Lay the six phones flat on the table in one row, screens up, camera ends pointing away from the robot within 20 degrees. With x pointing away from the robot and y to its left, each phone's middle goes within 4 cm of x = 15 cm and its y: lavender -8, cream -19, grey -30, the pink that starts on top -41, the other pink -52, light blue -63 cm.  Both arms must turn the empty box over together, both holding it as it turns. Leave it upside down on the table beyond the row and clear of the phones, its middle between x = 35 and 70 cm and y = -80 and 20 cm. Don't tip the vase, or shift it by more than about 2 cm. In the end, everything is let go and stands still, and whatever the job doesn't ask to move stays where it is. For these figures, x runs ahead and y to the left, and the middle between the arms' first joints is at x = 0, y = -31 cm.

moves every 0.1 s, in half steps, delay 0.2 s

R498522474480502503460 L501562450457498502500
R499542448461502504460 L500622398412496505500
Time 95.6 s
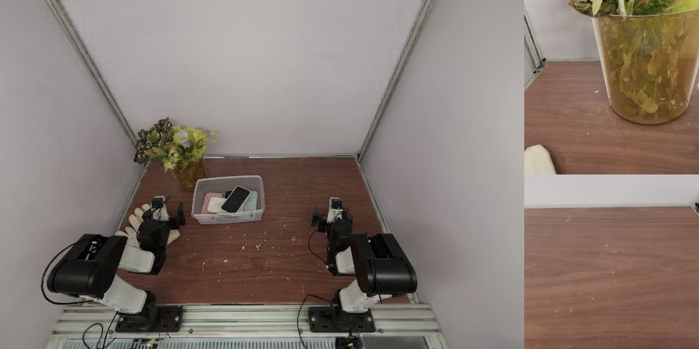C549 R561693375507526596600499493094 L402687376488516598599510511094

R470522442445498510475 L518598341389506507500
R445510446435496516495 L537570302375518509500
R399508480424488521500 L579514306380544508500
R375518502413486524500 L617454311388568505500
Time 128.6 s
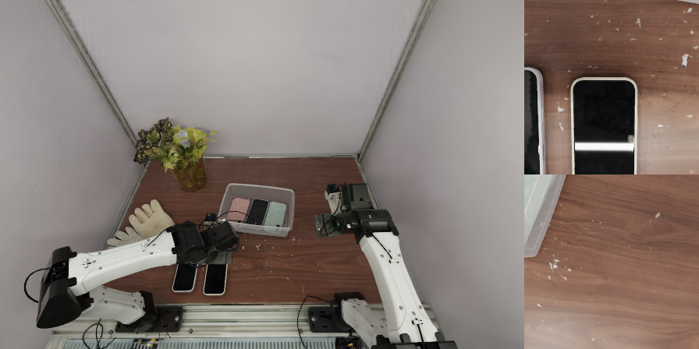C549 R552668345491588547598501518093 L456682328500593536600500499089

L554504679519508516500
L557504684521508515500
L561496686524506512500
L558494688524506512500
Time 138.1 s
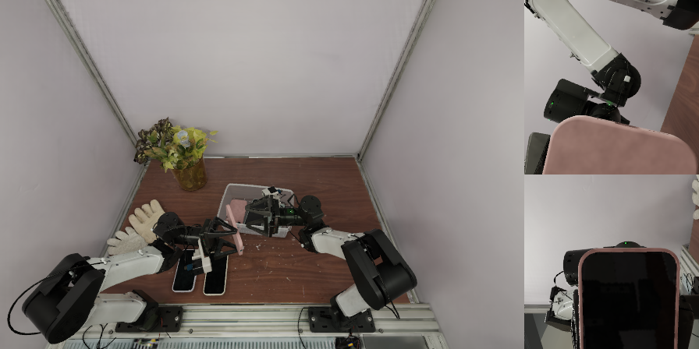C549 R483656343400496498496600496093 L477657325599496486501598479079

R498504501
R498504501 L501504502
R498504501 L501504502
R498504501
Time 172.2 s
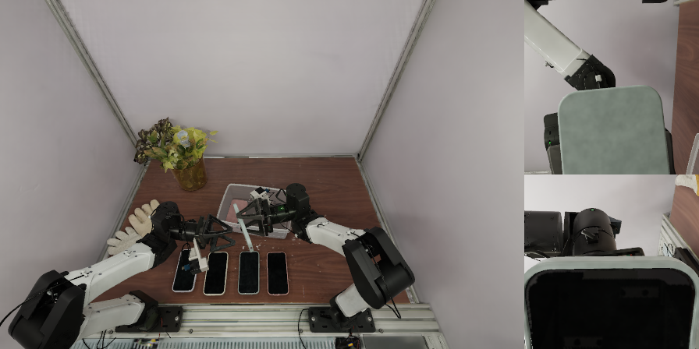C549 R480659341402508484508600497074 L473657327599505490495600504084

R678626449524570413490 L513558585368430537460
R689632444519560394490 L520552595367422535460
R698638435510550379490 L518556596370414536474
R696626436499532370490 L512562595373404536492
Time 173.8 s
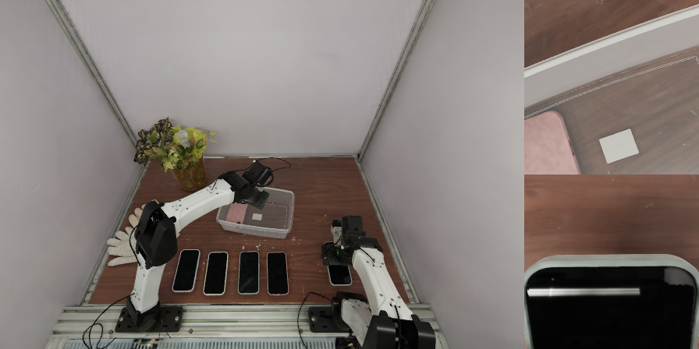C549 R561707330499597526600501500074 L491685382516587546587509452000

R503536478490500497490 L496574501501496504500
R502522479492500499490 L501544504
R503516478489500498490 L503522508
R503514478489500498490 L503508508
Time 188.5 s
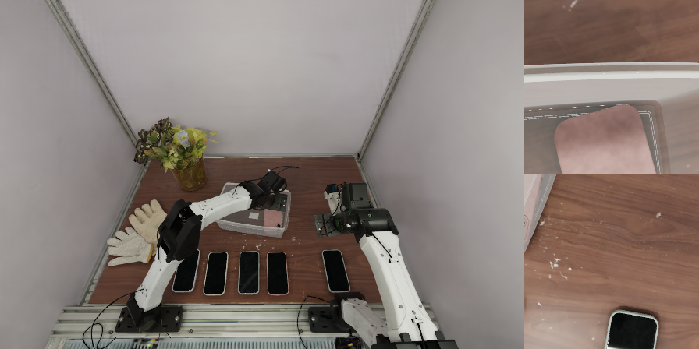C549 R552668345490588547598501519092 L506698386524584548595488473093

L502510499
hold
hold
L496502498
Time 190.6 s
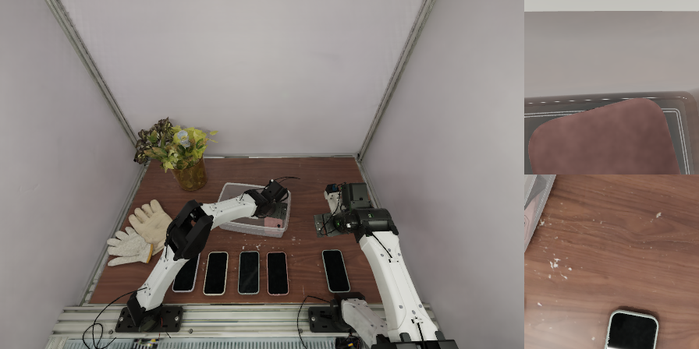C549 R552668345490588547598501519092 L506712385521586546596491473093

L497516502
L497516502
L498514501
L501506502
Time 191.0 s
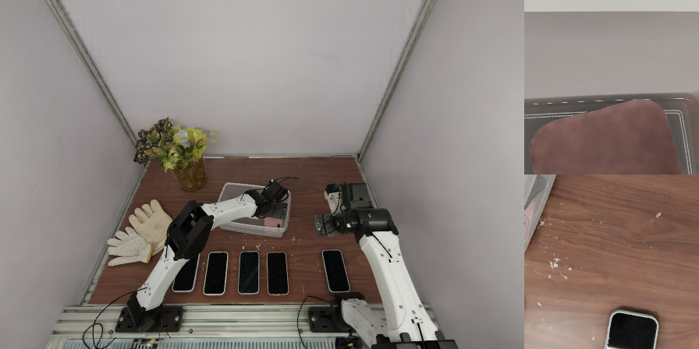C549 R552668345490588547598501519092 L506713386520586546596492474093

hold
hold
hold
hold
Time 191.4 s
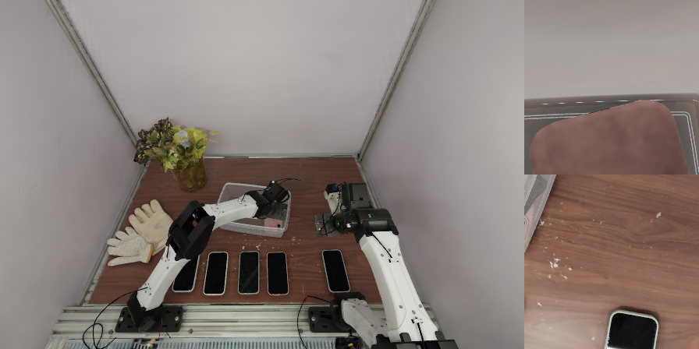C549 R552668345490588547598501519092 L505714386518586547596494474093

hold
L492504499500494503492
L483506497500488507492
L478508497500480510495
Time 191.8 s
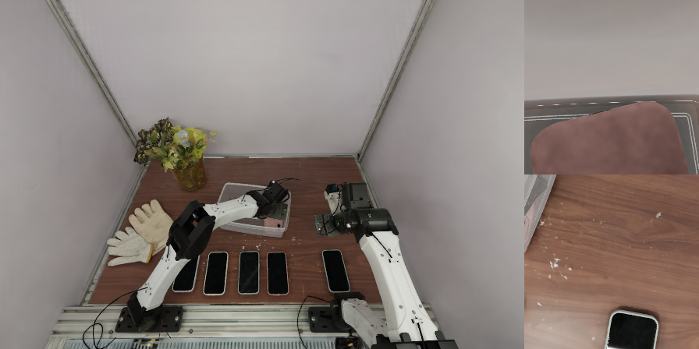C549 R552668345490588547598501519092 L505714386518586548597494474092

L472508496501472514500
L476508498501476514500
L479508498499480513500
L480508497500488510500
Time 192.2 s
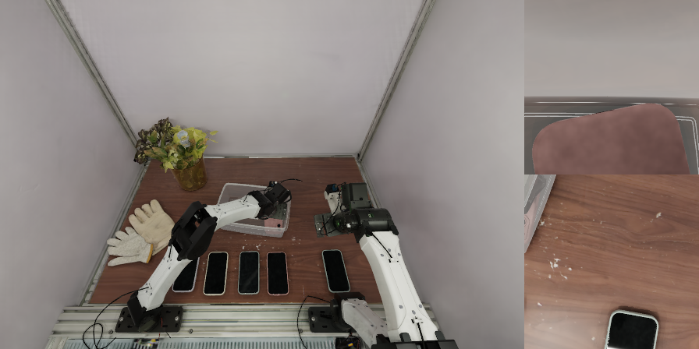C549 R552668345490588547598501519092 L505714386513586549598496481086

L483508497500492507500
L483510497500496507474
L483510497500496507474
L480510497499496508480
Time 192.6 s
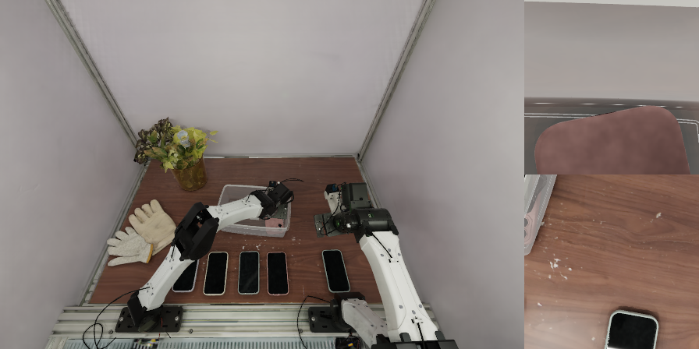C549 R552668345490588547598501519092 L505714386509586550599497486083

L480510497499496508480
L480510497499496508480
L483502500499496508490
L482492503499496508490
L476460505500498507490
L472430506499498506490
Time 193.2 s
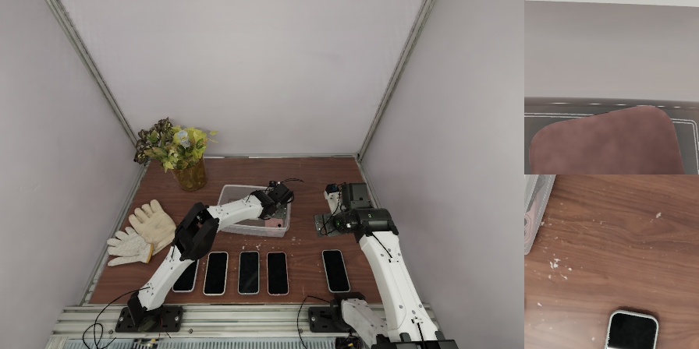C549 R552668345490588547598501519092 L505713386509586550599498486080

L464384504
L457340509
L458310511506500495490
L464286509509500491490
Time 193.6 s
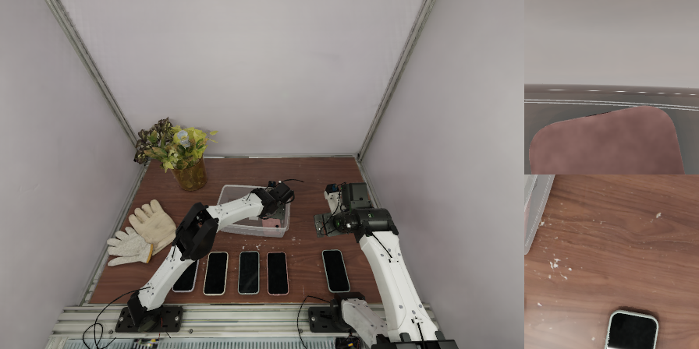C549 R552668345490588547598501519092 L503712384504588547599503487080

L470286490512508486490
L469304468514516485490
L472334438515554484490
L488352422519588479490
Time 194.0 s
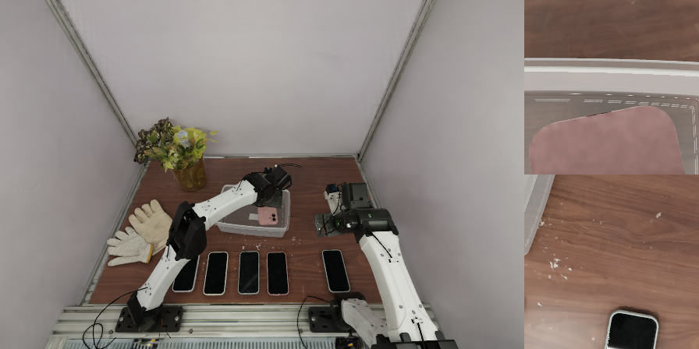C549 R552668345490588547598501519092 L498694386502588547599504488080

L501370410533626474490
L519372414547650466490
R463484510511506532500 L518378420567656463490
R424468521521512566500 L522376425581656458490
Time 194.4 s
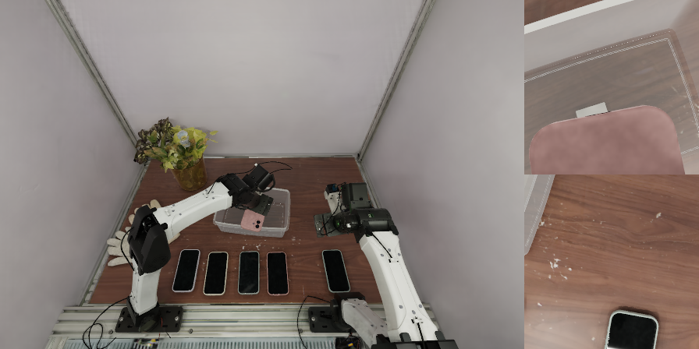C549 R552668345490588547598501519092 L490679370522588542587502450080

R374444518527510609500 L523378423597648456490
R338430509527504639500 L523376419610644454490
R313414495514482658500 L521374417623638452490
R302400486503462666500 L516370417633632448490
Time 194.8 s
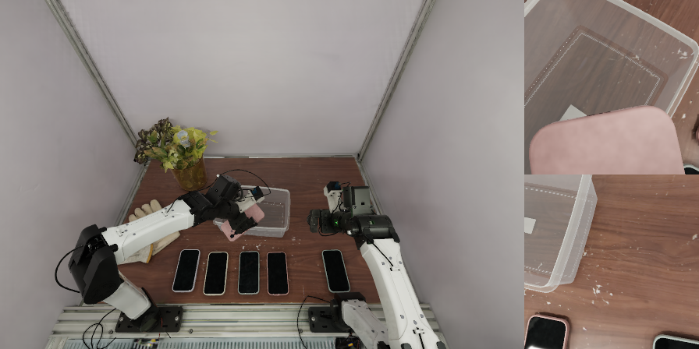C549 R545665347475580555597520515092 L485675358553578534544509411080

R297402470480432653500 L511370413646626445490
R301406455470408638500 L503370406654620442490
R317428453455398605500 L498376402658612442490
R329452452447390581500 L494380403660602440490
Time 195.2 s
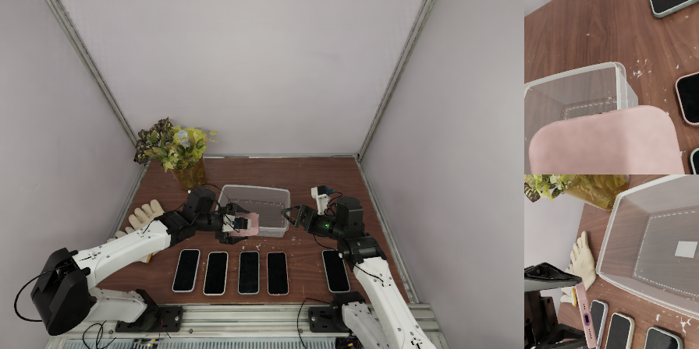C549 R514657346419534549548585522092 L482671344582553521487553416080

R349474456451400555500 L489390407655590441490
R374492463456414537500 L484400407649582443490
R420490472475442523500 L484416427616562452490
R467474479498472514500 L487430445583544461490
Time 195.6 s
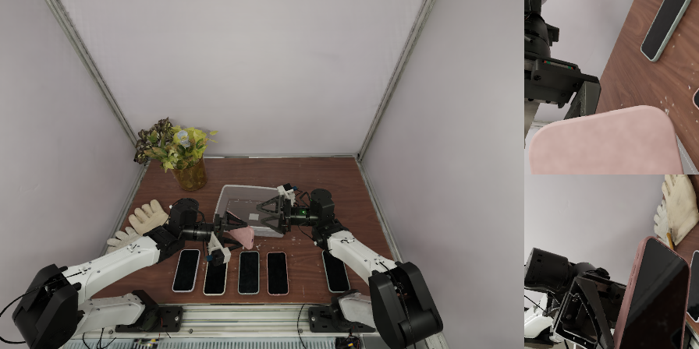C549 R490658346401508506508600503092 L480666332596528504474592470080

R496462481510488510500 L489438461556530472490
R499472486510494507500 L490442470540522476490
R501478487508496504500 L492444476532516479490
R501484487507496502500 L492446479527514480490
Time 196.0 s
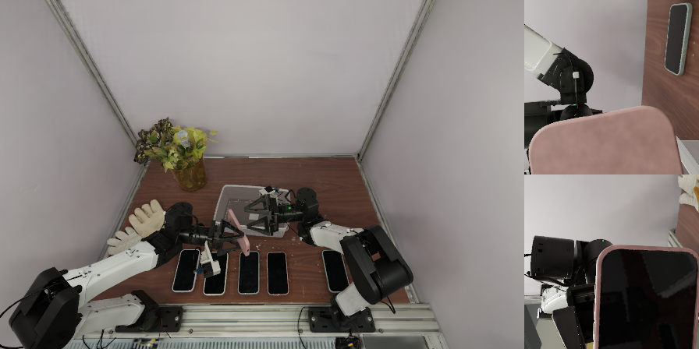C549 R483658344401501489502600494092 L479663327598519494481598503080

R502486489504496502500 L492448479526514481490
R500486490504496502500 L492450479524512482490
R501488492 L493456480521512485490
R501492494 L497470485515508489490
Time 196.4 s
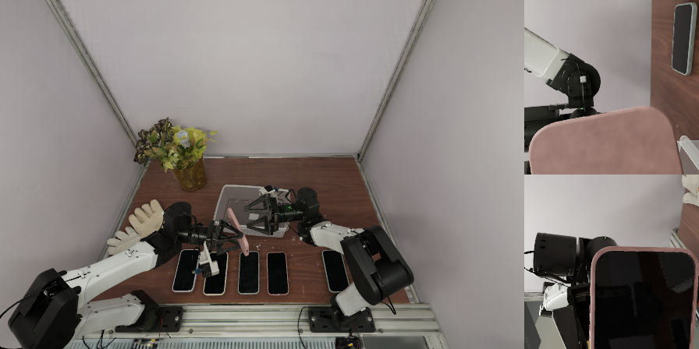C549 R483657344401501489501600496092 L479662327598517493483598507080

R500494497 L498488494506506495490
hold
hold
L501504502
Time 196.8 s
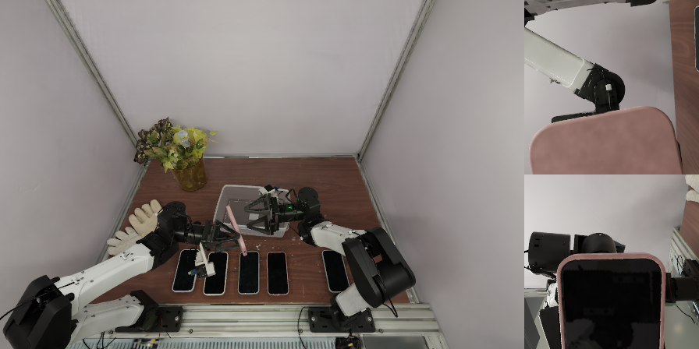C549 R483656343401500488501600497092 L478656324599511489491598518080

L502504503
L502504503
L502504503
L502504503
L502504503
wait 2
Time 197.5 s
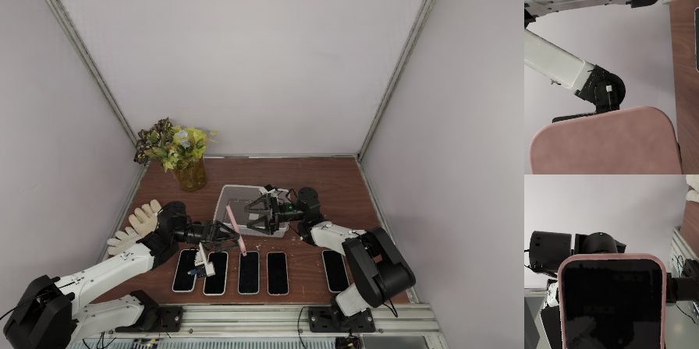C549 R483656343401500488500600497092 L478656324599511489491598518080

hold
hold
hold
hold
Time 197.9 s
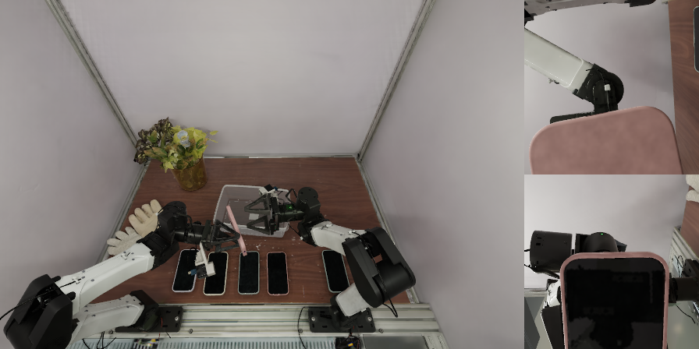C549 R483656343401500488500600497092 L478656324599511489491598517080

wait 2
R490502493
R479502488503500500500
R460504472503496500500
R446504463503496500500
R454504467503496500500
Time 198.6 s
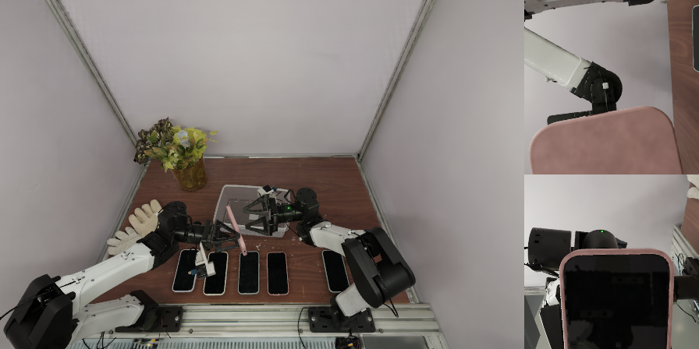C549 R481656341401500486500600497092 L478656324599511490491598517080

R466504478
R484506495
R493506500
R497506502
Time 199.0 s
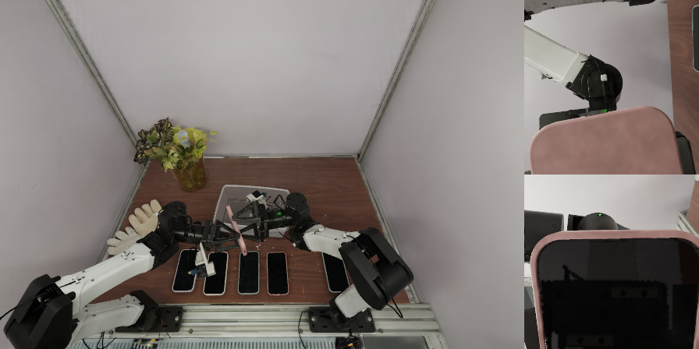C549 R474656335402500482500600497092 L478656324599511490491598517080

R498506501
R498506501
R499506498
R499506498
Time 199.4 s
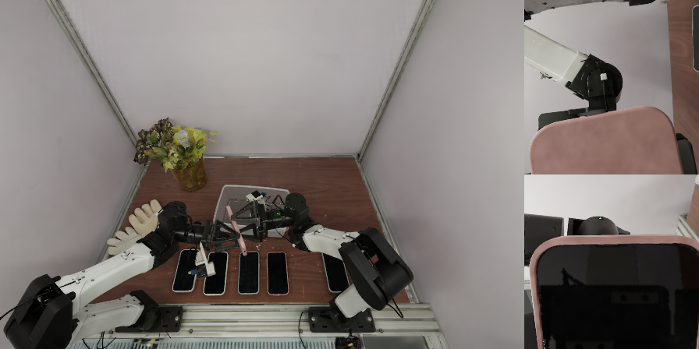C549 R474656335402500483500600497092 L478656324599511490491598517080

R499506498
R502506499
R502506499
R500506497
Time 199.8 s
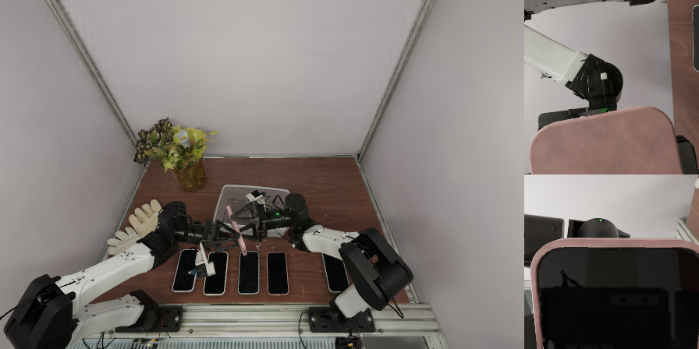C549 R473656336401500484500600499092 L478656324599511490491598517080

R502506499
R502504499
hold
hold
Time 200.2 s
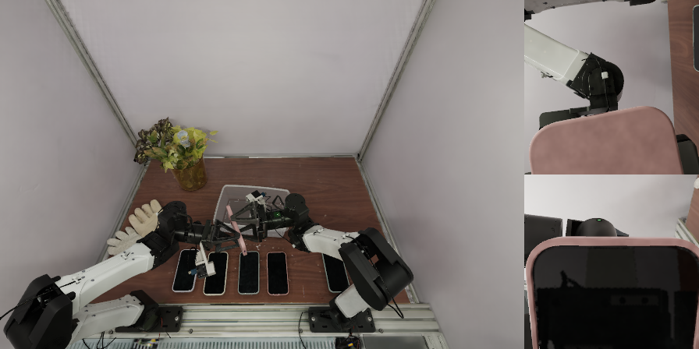C549 R473656335401500484500600499092 L478656324599511490491598517080

hold
R500502500499498498468
R500500500500498500468
R500500500500498500483
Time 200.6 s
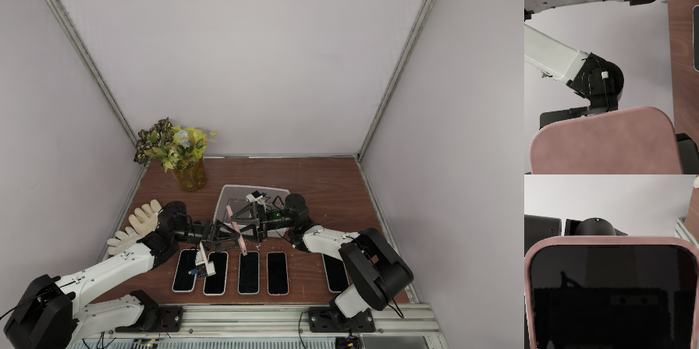C549 R473656335401500484500600499084 L478656324599511490491598517080

R500498500500498500486
R500500500500498500486
R500500500500500500486
R500500500
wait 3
L500500500500500500515
L500500500500500500515
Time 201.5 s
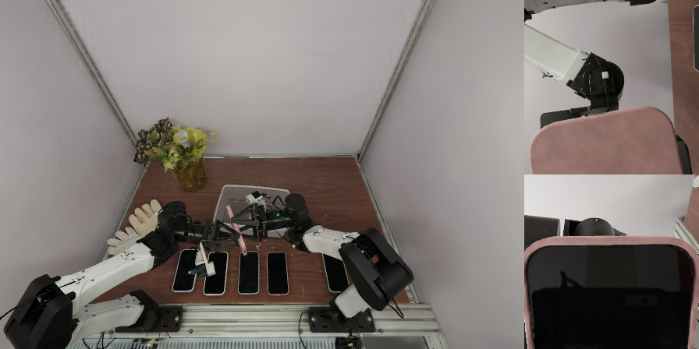C549 R473657335401500484501600498075 L478656324599511489491598517080

L500500500500500500513
R498496501 L498508497
R500496500 L498508497
R500496500 L498508497
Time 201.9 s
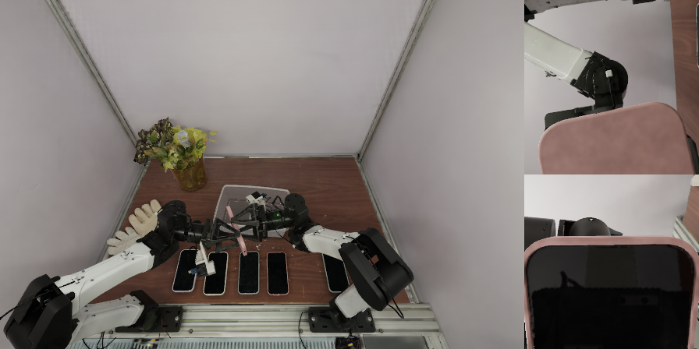C549 R473657335401501484501600497075 L479655325599511490491598518093

R510498503503496500490 L487512492492502503500
R521500505502494499490 L473516487489502505500
R547524520494504492490 L453522480473496510500
R570546538485516483490 L438532476457488516500
R616596509479544451490 L432544485426468527460
R650636472476562423490 L434556498398452533460
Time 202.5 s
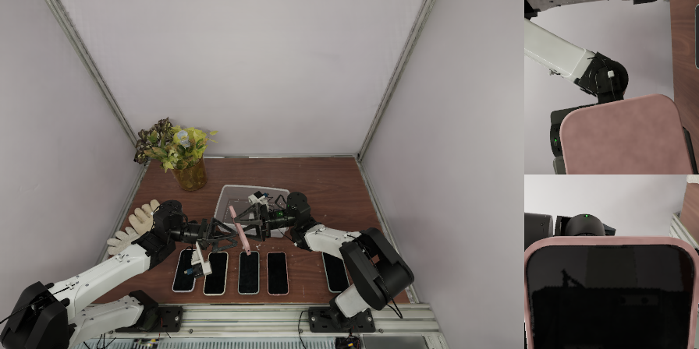C549 R477659337401503484503600496075 L475654324599511491490598515093

R677642430489564389490 L437560516376434536468
R698656415496562362490 L437562529365422539489
R714656420501552336490 L436554537364412535495
R731636423509540315490 L431548538368404532500
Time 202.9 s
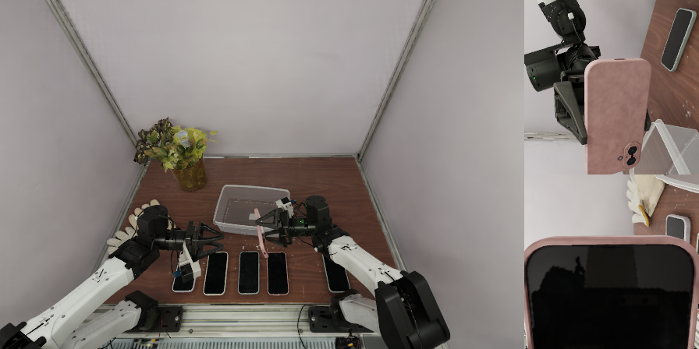C549 R495668338404526510525596489075 L465657324597522507481594473047

R724602433517514309490 L426554537368392529500
R709576444515494313490 L420558536370384528500
R657580457506480345490 L414562535377372525500
R617582477502478377490 L410564533384364525500
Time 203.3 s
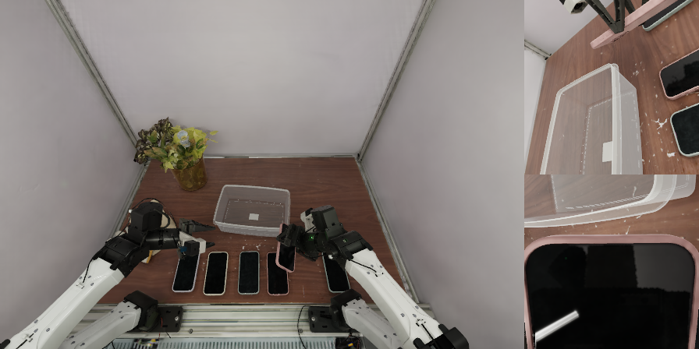C549 R518681331447579531579559486075 L457659330585545528495560420044

R568594495502486424490 L404568531394352525500
R535602504505492459490 L396564531403340526500
R521602505506498481490 L413548524430368524500
R509592509506500491490 L431534518453400520500
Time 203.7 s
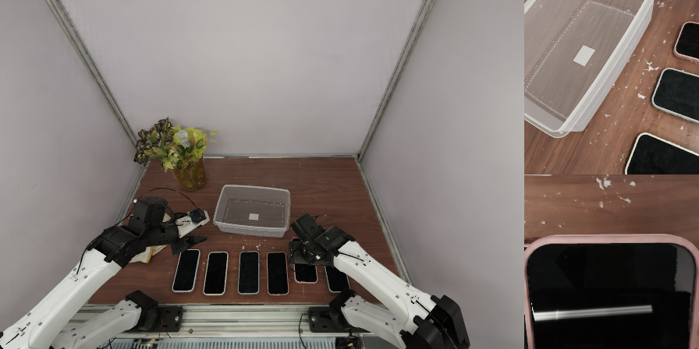C549 R530693326490596526599510499075 L448664335561568540539518410044

R506572508504500495490 L456520507476442515500
R508556504504500495490 L477506502491474509500
R510536500501500494490 L489504498496490505500
R512526496499502491490 L490504497498496504500
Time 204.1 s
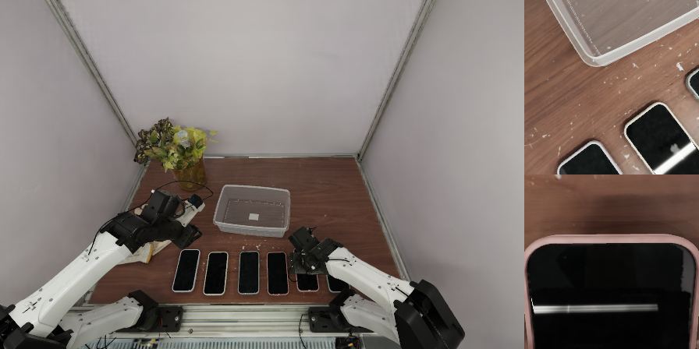C549 R534710324497597524600503500075 L440670339531586541580500439044

R514516495499502491490 L490502497498496504500
R514512495499502491490 L490502497499498506500
R515510494499502491490 L492502499
R515508494499502491490 L492502499
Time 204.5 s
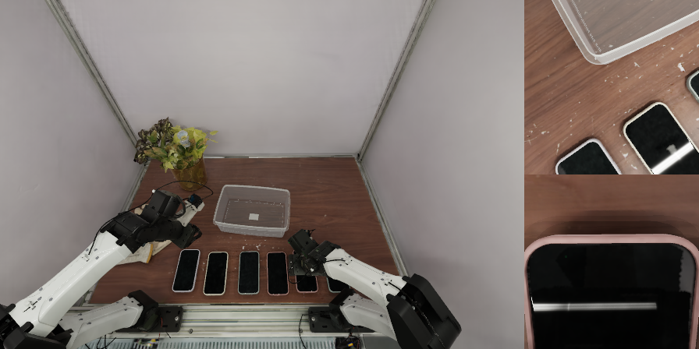C549 R533714325497597525600503501075 L440670339530586541581499442044

R517508493499502491490 L494502499
R517508493497502490490 L496500498
R516506491497502492490
R512504493498502494490
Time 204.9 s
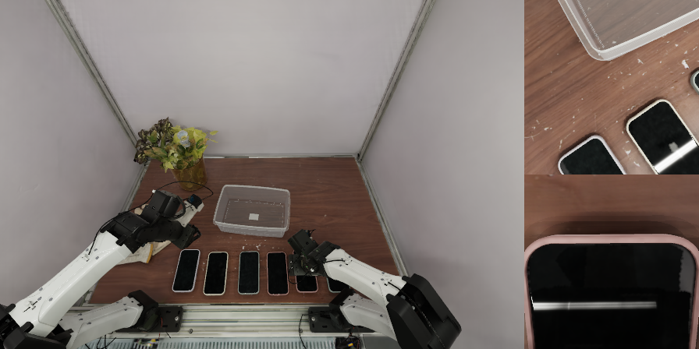C549 R534714325498597525600502501075 L439670339528587541582500443044

R508502494
R506502495
hold
hold
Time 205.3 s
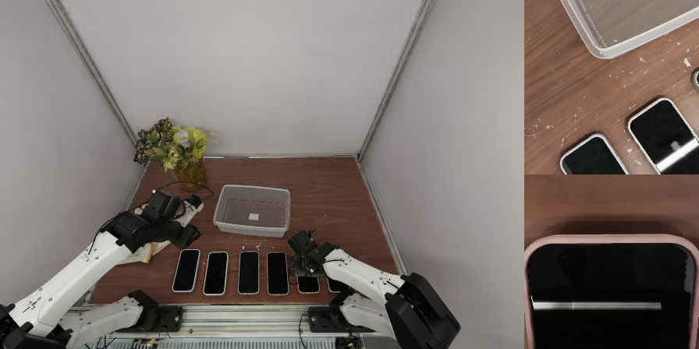C549 R535715324501597525600499501075 L438670339528587541582501443044

hold
hold
hold
R498498501498500501516
R498498501498500501516
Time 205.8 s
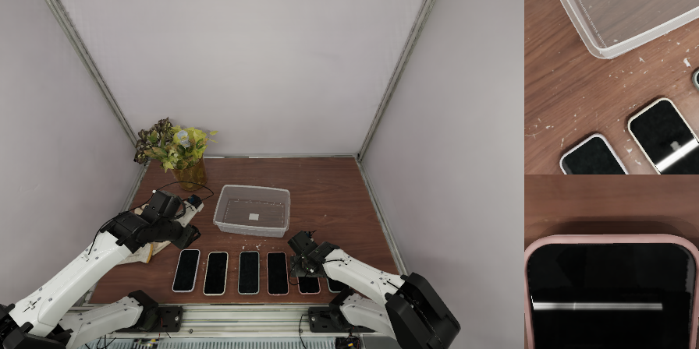C549 R536715324501597524600499501075 L438670339528587541582501443044

R498498501498500501513
hold
hold
hold
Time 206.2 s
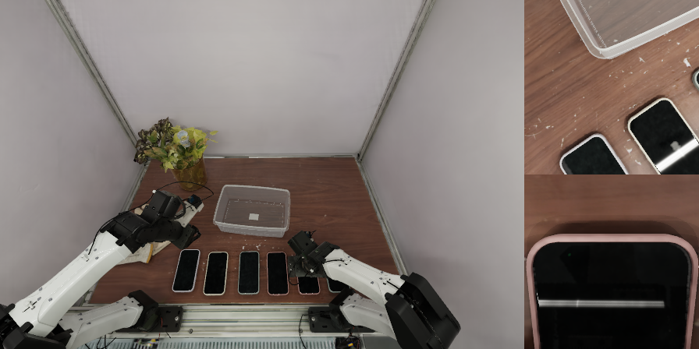C549 R536715324501597524600499500089 L438670339528587541582501443044

R506486488495500496500
R516474474489500491500
R517434473487498492500
R518404474487500492500
R505376494493498498500 L505504521498494497500
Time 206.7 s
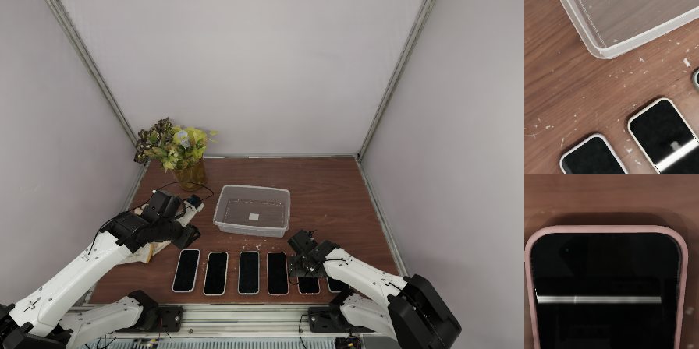C549 R536712323503598522600497500089 L438670339528587541582501443044

R496368505494494502500 L511506539495486494500
R484400546491496504460 L519520577486474495500
R475434585488496507460 L523532610481466494500
R469476617480500507473 L523538627476460495500
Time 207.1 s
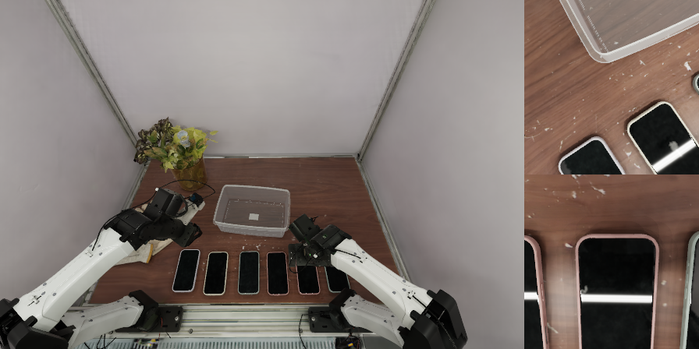C549 R534691326499597525600501501081 L440671341527588539583499445044

R463502633476500508493 L522540625476458495500
R461504640477502512500 L521538616476460495500
R459496644482502516500 L520538612475458496500
R461496643482504516500 L515544613473458497500
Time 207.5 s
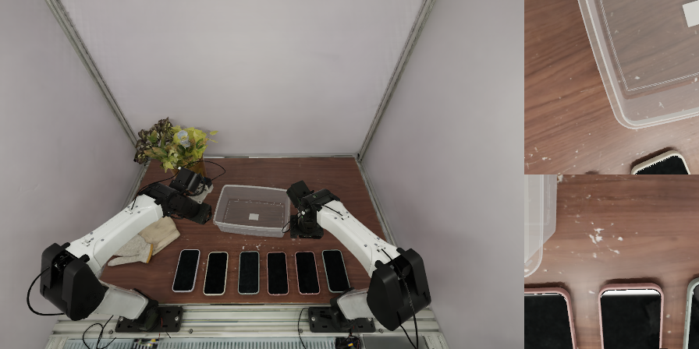C549 R531686343499599515600502496045 L443677358520592533591495460044

R465502635481504514500 L514548611470458500500
R472506607485504511500 L508544589477470499500
R482506580491502509500 L503536565483478500500
R492508533492500506500 L492524523487488502500
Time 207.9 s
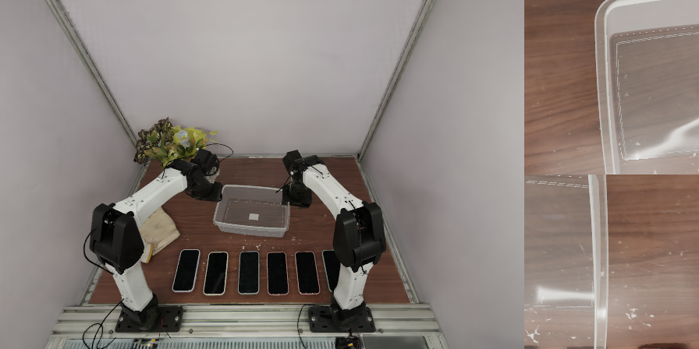C549 R524684374492599511599509490045 L450682382515595527598490481044

R498508507492498503500 L489516505488492501500
R500510493491498501500 L485518493490496503500
R498512494493496500500 L486520491490496503500
R499512498494498502500 L485520493491496501500
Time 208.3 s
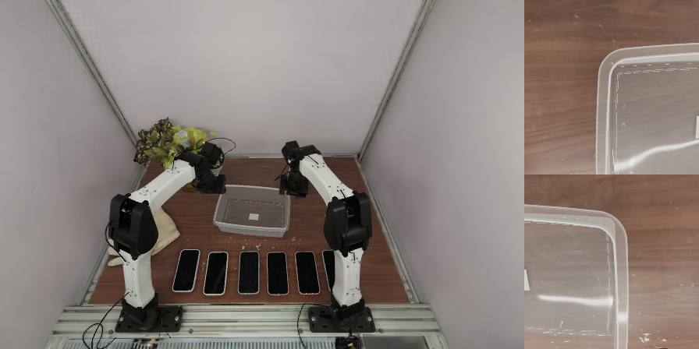C549 R522684382489599510599512488045 L451683389514596526598489487044

R497512500 L486520495491496501500
R500512500 L489520495491498501500
R500508500 L492518496494498502500
L496510495
